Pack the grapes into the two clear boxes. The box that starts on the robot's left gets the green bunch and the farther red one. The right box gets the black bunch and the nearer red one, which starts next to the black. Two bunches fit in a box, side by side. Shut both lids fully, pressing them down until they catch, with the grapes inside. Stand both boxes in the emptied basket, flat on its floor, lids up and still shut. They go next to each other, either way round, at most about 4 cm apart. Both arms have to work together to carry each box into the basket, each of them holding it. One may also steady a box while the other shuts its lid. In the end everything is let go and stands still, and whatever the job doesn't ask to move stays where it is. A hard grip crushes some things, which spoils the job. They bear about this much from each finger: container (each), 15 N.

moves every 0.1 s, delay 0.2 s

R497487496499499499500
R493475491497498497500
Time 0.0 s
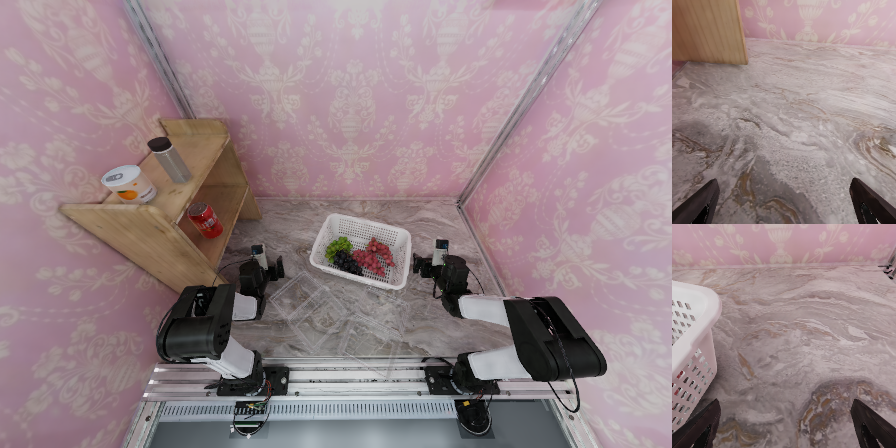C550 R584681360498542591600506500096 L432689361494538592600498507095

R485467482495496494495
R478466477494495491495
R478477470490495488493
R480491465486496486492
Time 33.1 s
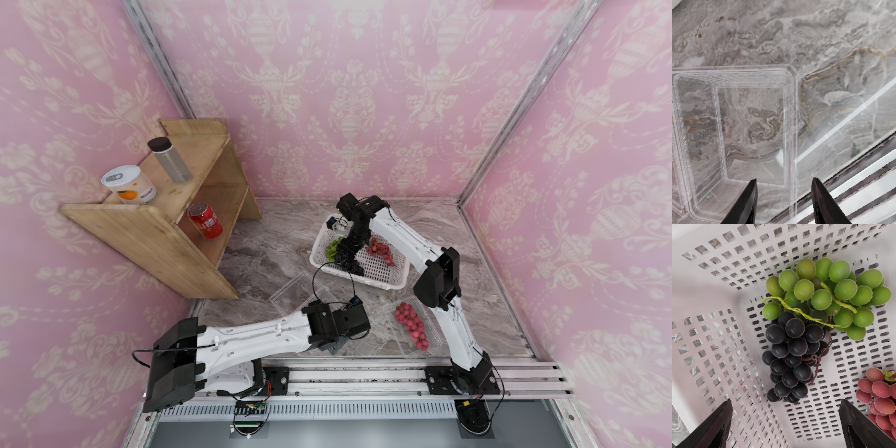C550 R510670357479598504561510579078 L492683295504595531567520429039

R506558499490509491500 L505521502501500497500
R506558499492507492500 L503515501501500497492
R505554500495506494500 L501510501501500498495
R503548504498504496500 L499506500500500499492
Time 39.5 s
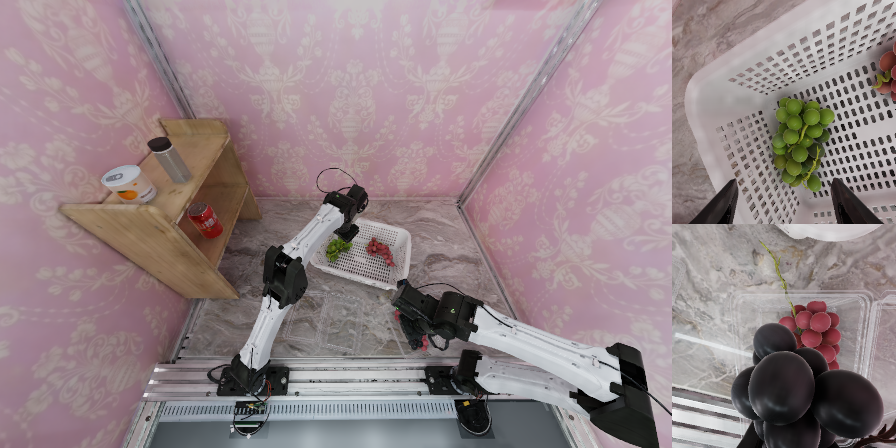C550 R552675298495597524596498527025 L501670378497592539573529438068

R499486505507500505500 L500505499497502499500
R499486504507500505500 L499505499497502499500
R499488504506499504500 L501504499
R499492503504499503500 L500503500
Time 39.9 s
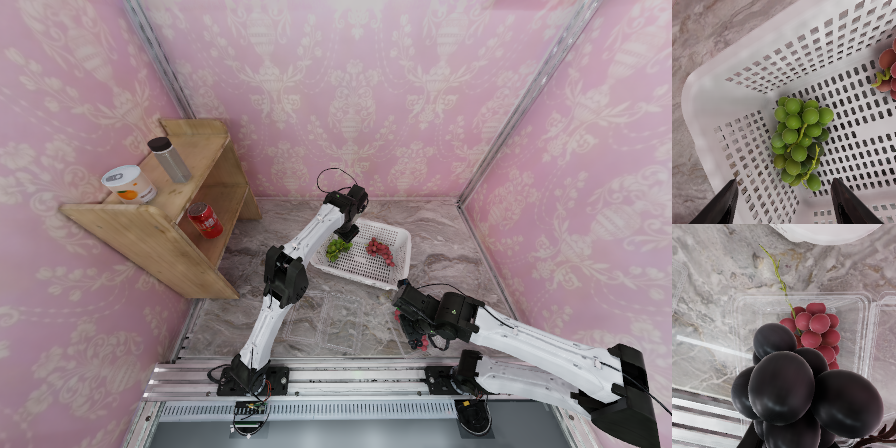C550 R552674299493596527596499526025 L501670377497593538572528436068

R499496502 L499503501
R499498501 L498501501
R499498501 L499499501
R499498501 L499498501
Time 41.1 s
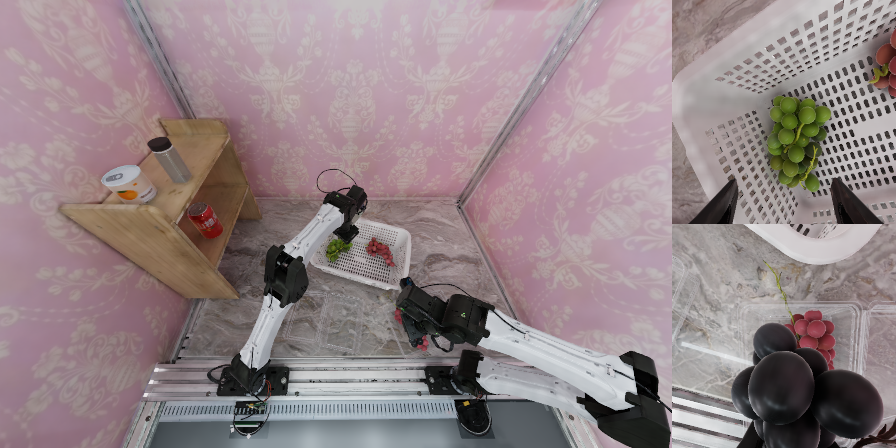C550 R552672299491595530596501527025 L501672377498593536571527435068

L500513500498502502500
L499527500496505504500
L498542500493507506500
L498551501491508507500
L498551502491507507500
L498551501493506505500
L499548501495504503500
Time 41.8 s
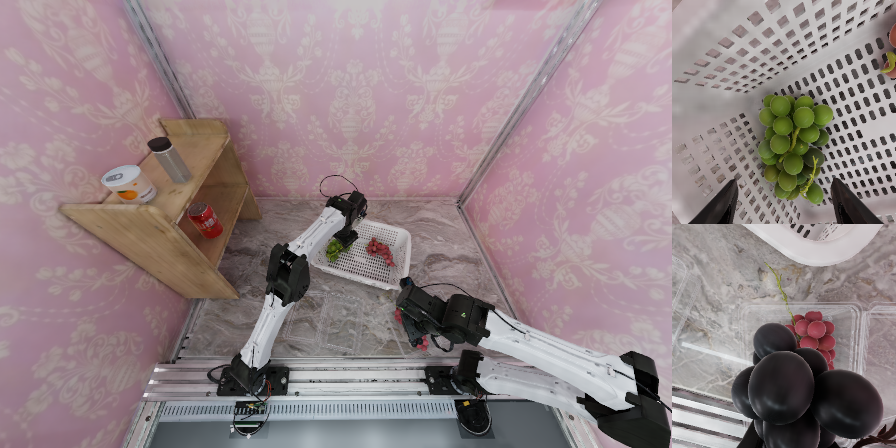C550 R552672299491595530596501527025 L501681377495595531566527430068

R499513499501499500500 L501544501498503502500
R499525499503498501500 L503541504
R501540499503498500500 L503533503499501500495
R502549499502498499500 L504526499498501499495
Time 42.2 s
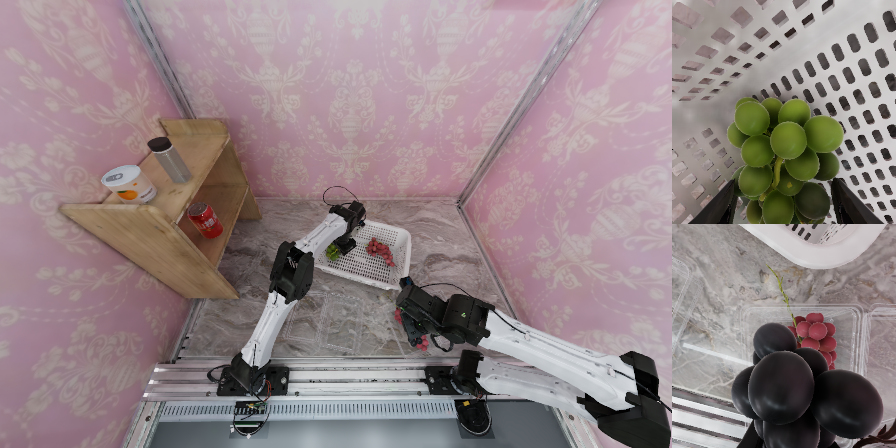C550 R552673300489594531596502528025 L499693377491596528562527427068

R500537502 L504519498497501499492
R497532504503499500500 L503515498498501500492
R497530504503500500500 L502516498498501500492
R500532502 L501516498498501501492
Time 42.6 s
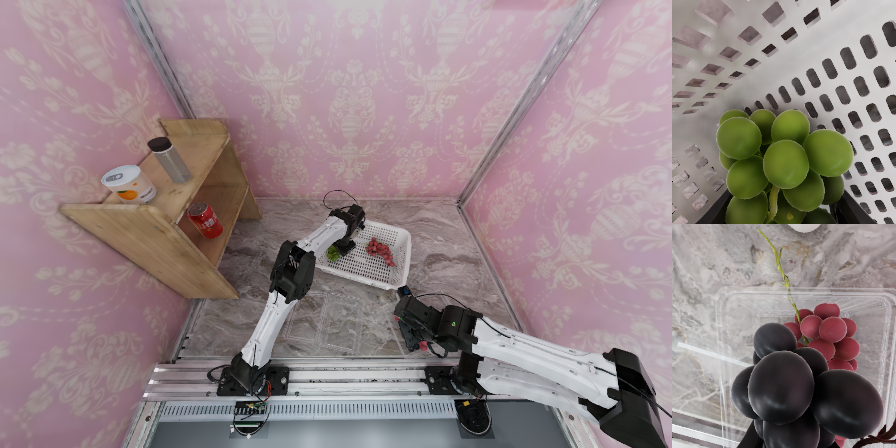C550 R552684298489594531596502529025 L500697378492596528562527427060

R502531501 L500516498497501501492
R503521502501500499514 L500516498497501501492
R507517501501500498512 L499516497497501501492
R512515498499500496517 L500515497497500501492
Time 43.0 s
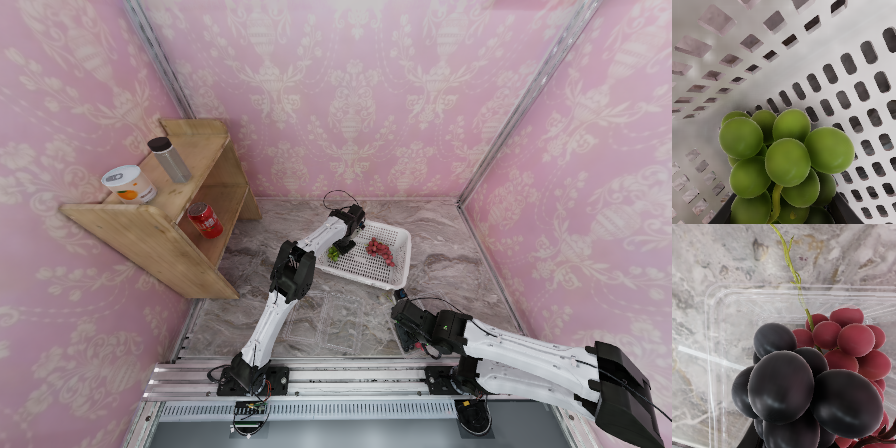C550 R550691300485593534595504530029 L500697379493595529562527427049

R516514496498500494510 L500515496497500501492
R518510495497501494514 L500513495496501501492
R518505495497501494509 L500511495496501501492
R517497494497500495510 L500495495498500500492
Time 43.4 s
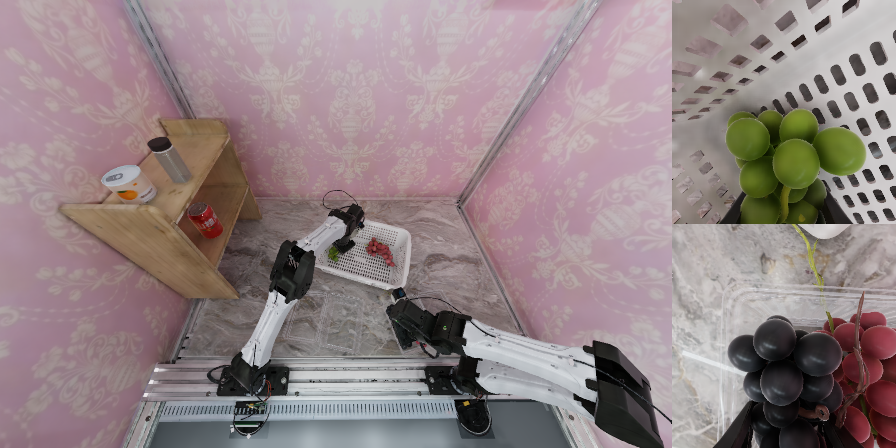C550 R550691301484592536595505530048 L500697380493595530563527427040

R515490493497500495506 L500480495499500499492
R512485494497500495500 L500466495501500499492
R509482496497500495500 L501452496502501498492
R510484495496500495500 L501440498505500497495
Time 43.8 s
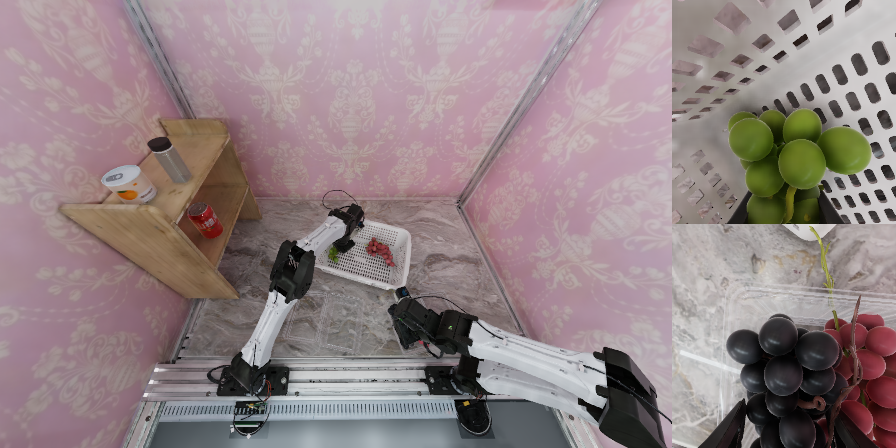C550 R551687301484592536595504530059 L499696379493596528563526427034

R511492494496500494500 L502444500506500497495
R511486502496499494500 L500434491505498496506
R509478510495497494500 L499422482505496495500
R507482509496497495505 L499429483505497495500
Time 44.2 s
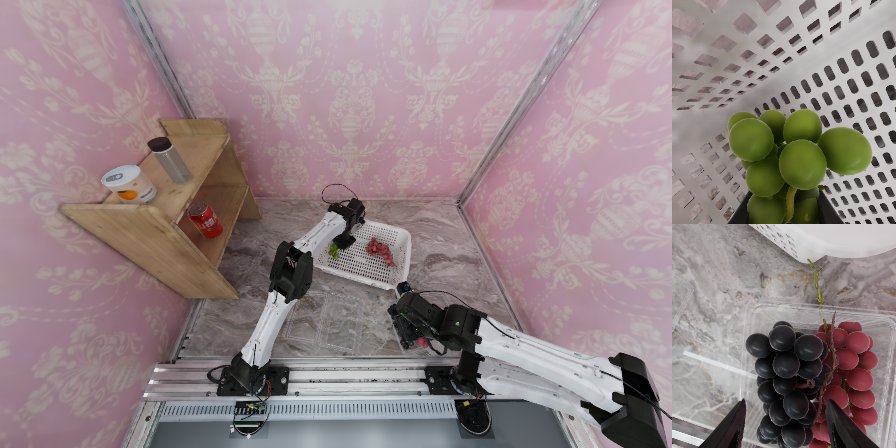C550 R552681302485592536595503530059 L500689379494596529563526427034

R504488509494494494505 L500433474504494495500
R506495508492492492500 L499442466502492495500
R504492515492492492500 L498449458499489495500
R502494510494493495500 L497459465499491496500
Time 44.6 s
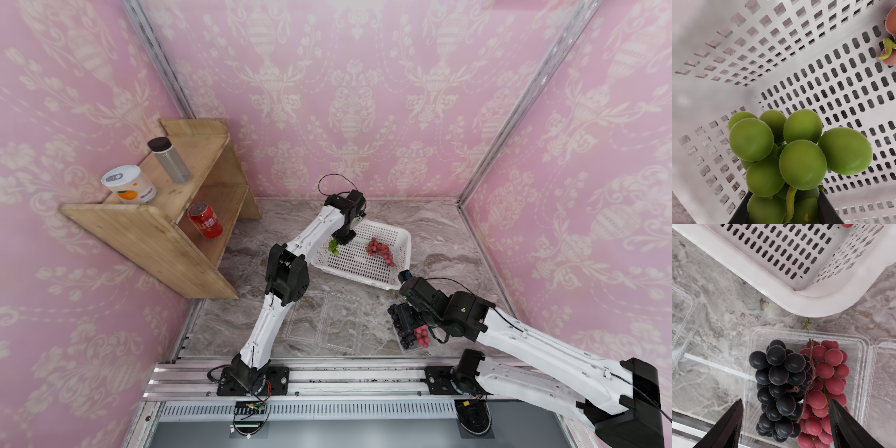C550 R552672308486593535595502532063 L500674374495595530566525430034

R501497512494492495500 L496460464500490495500
R501500515493491494500 L495462462500489495500
R500498523492491494500 L494459456500487494500
R499501515493492496500 L497460466502490494500
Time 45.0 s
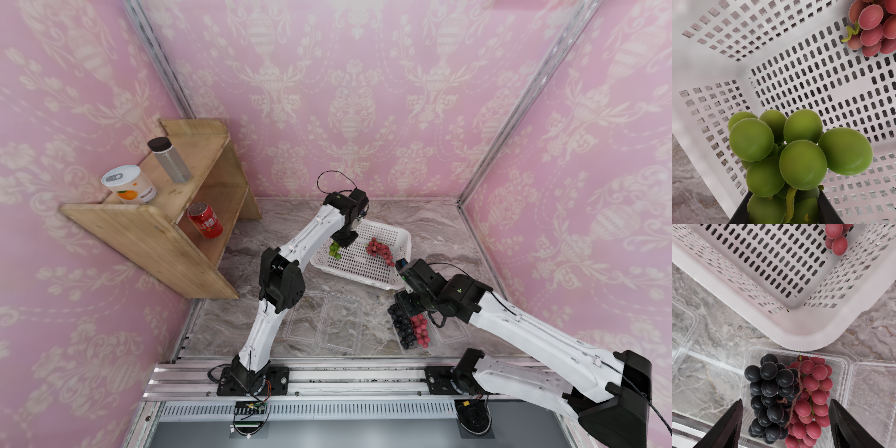C550 R551668315488594533593500536063 L499668364495596526572521434034

R499503515493491496508 L497460465503490493500
R499505516493491496508 L495462463503488493500
R498504525493491496500 L494462457502487493500
R498506517493492497500 L497465466503490493500
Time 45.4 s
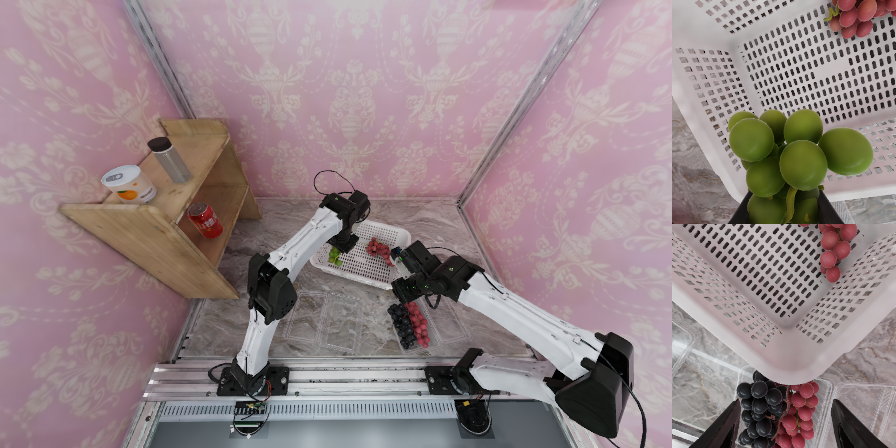C550 R550665323488594531591498542068 L499661355497597525578518440034

R498507517493491497500 L496466465504489492500
R498508518492491496500 L494469462503488492500
R497508525492491496500 L494468456503486491500
R498510517493493497500 L497469466504489492500
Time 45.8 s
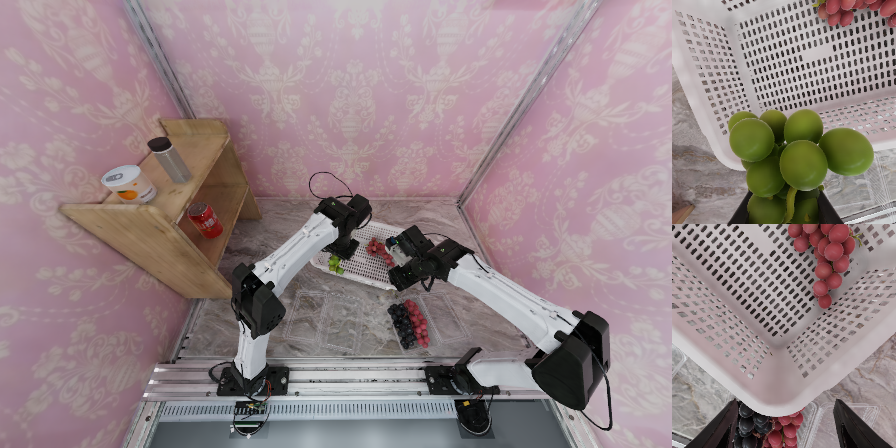C550 R549664332488595528588497547070 L499655344499597525584515447034

R499511516492492497506 L496479465503488492500
R499511518492491497506 L493491461501486493500
R497510527492491497500 L492499455500485493500
R497513527491490497500 L497505460501487493500
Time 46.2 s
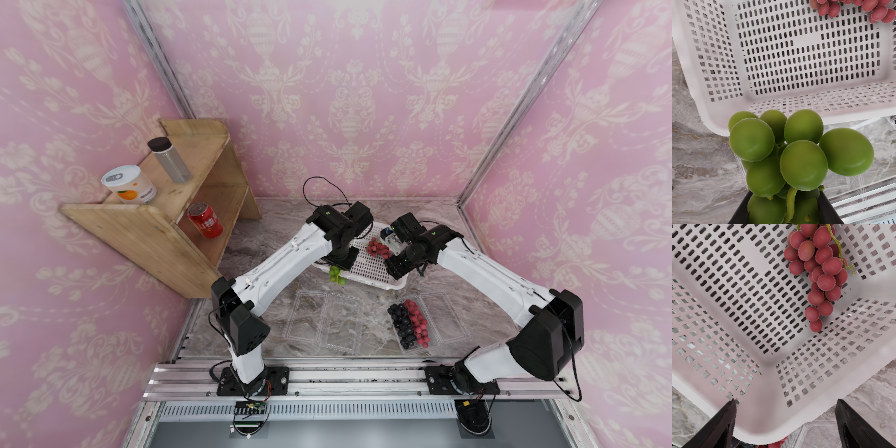C550 R548664341489596526585495553074 L498651333502597526589510455034

R497514525490490496500 L499510469502487492500
R498515523490490496500 L499518475501487493500
R500515512491492497500 L501511485502490494500
R501516509490493498500 L502512486502491494500
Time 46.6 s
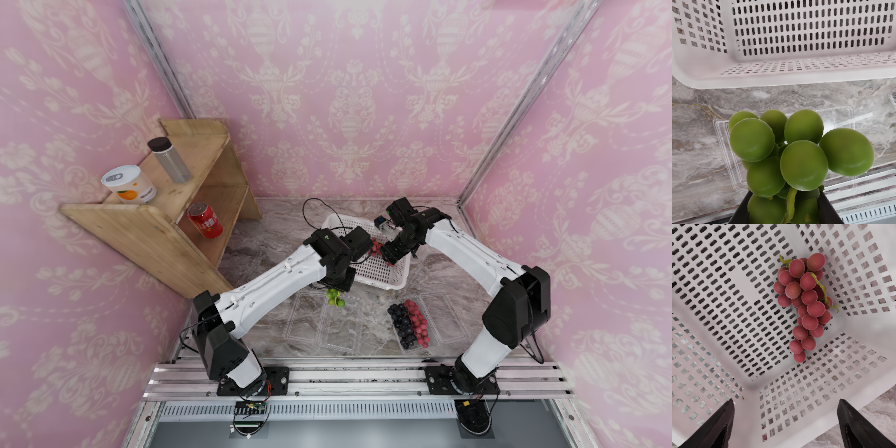C550 R546664355490597523580494560076 L496659318500598521593508465034

R501515508490493498500 L503511487503492494500
R499514513491493498500 L501513484502493495500
R499517510490494498500 L502510486502493495500
R501517502490495498500 L503503491503494494500
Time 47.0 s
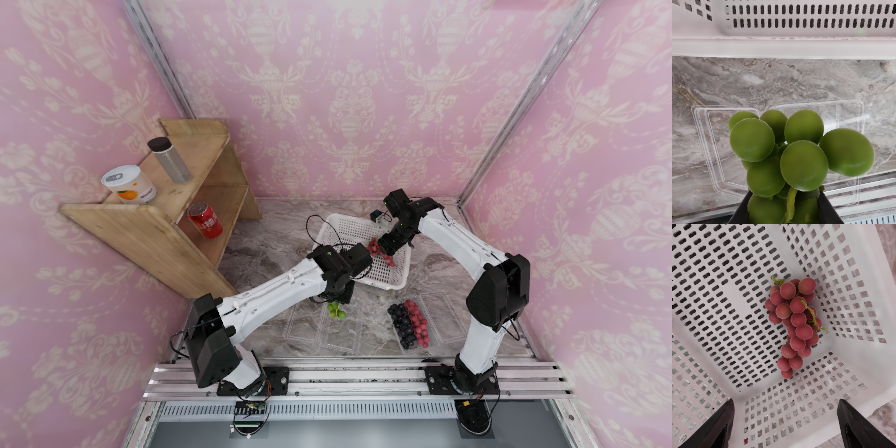C550 R545664361490597522576494565076 L496667314499598519595507471034

R501517500490496498500 L502500494503495495500
R502517498490497498500 L502498494503496495500
R501516500491497499500 L501498494503496496500
R502518498491498499500 L500497494503497496500
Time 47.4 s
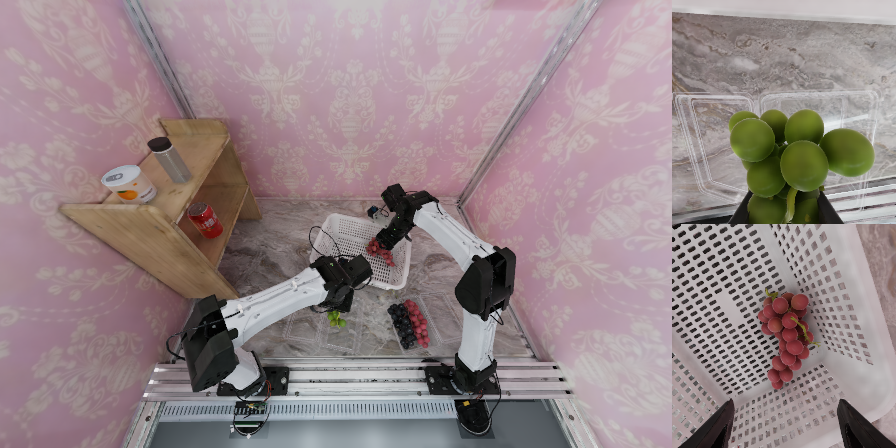C550 R545664366490598520573493568076 L496673310499598518597506475034

R502518497491498499500 L500496494503497496500
R501517498491498499500 L500496495503497496500
R500517499491498499500 L500496494502497497500
R501517497491498499500 L500495496502497497500
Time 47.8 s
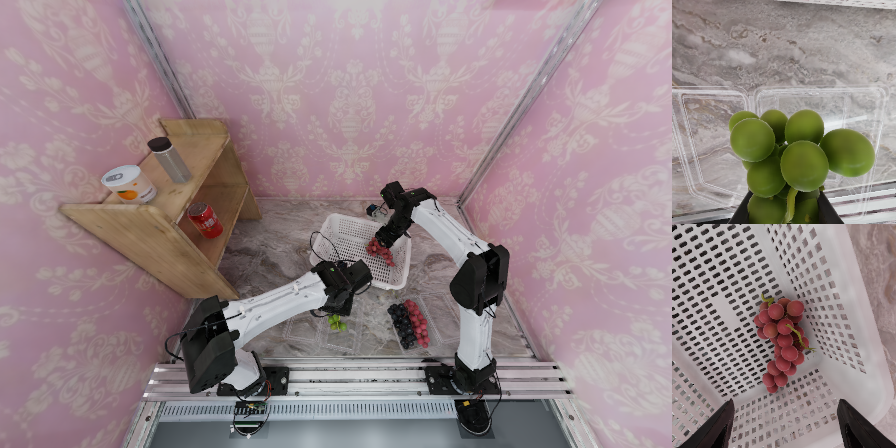C550 R545664369491598519571493570076 L496676308499598518597505477034

R502518493491499499500 L500492497503498497500
R503517491491499500500 L499491498503498497500
R502517491492500500500 L499490498503499497500
R502516492492500500500 L498490498503499498500
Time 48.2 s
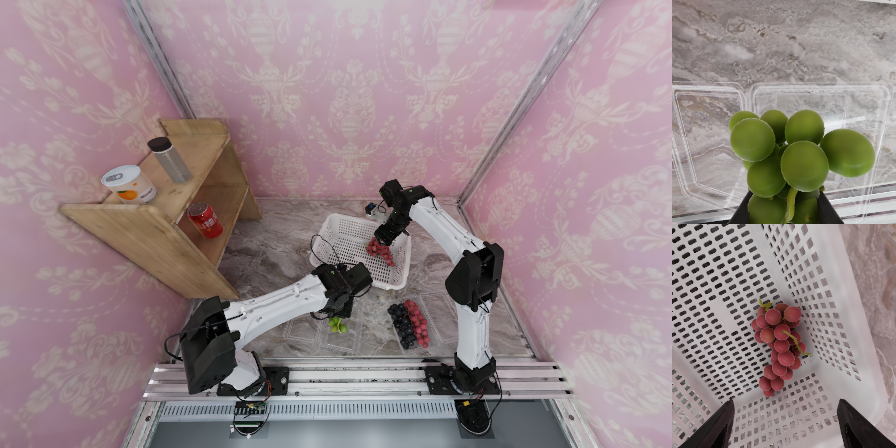C550 R544665370491598518570494571076 L496677308499598518597505478034

R502516492492500500500 L498489498503499498500
R502516493493500500500 L498491499
R502512494494500499500 L498495500
R501507495497500500500 L498498501
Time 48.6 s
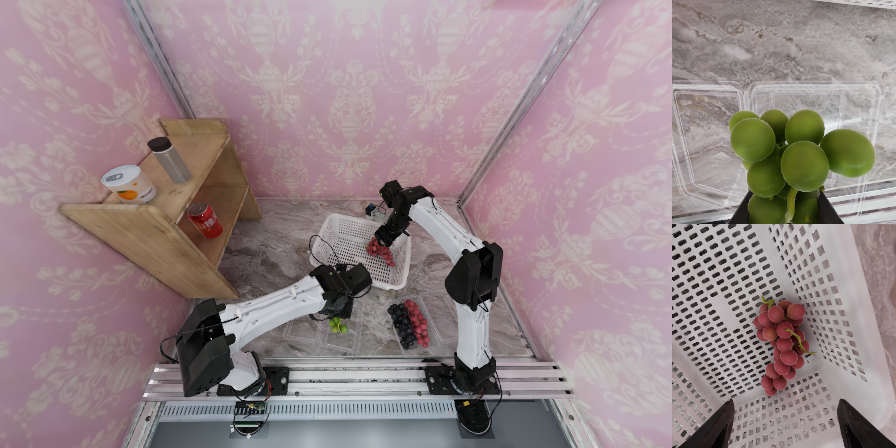C550 R545666369491598515570496571076 L497676307502598519598502478034

R500504496 L498500501
R500502498
hold
R499497502
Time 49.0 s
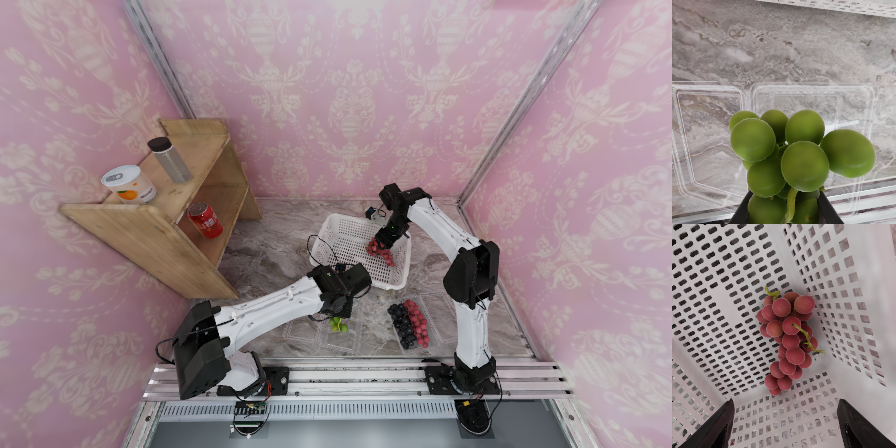C550 R545669368491599510570499571076 L497675307502598521598502479034

R499497502
R500497502
R499497502
R499497502
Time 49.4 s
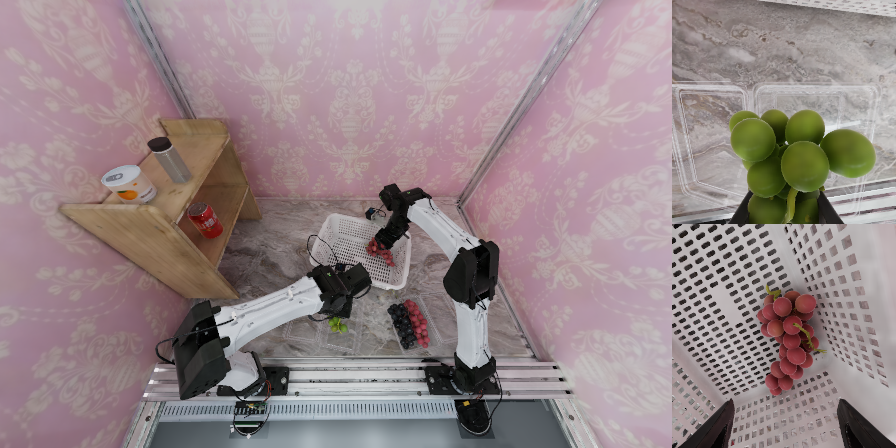C550 R545669368491599510570499571076 L496675307502598521598503479034

R499497502
R500497501
R500497501
R500498501
R500498500
R500498500
R500498500
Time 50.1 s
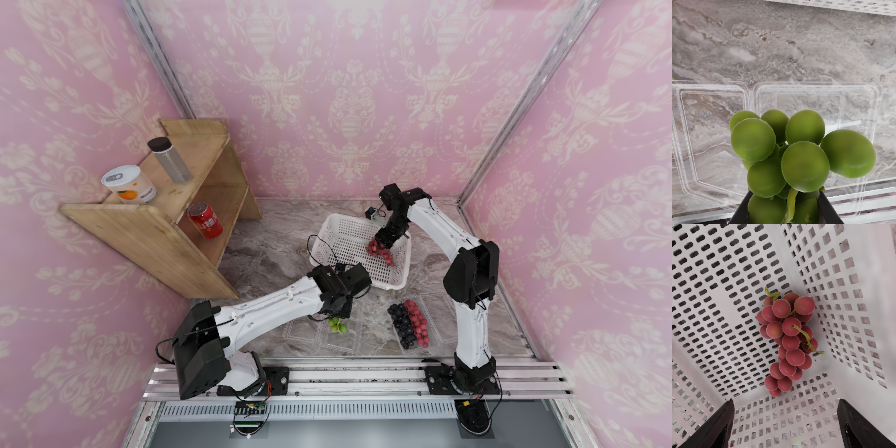C550 R545669368491599511570499571076 L496675307501598521598503479034

R500498500
R501513500500502499500
R502528500500504499500
R502526499500503499500
R501528503501505499500
R499527508504506500500
R500534507503507500500
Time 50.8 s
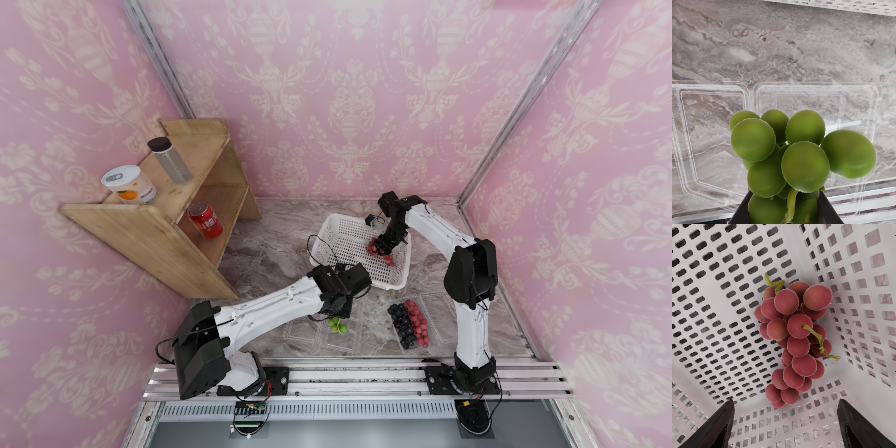C550 R546677366492599507571500570076 L496675307502598521598503479034

R500539505502506500500
R498539508503505500500
R497540509503504500500
R497542509502503499500
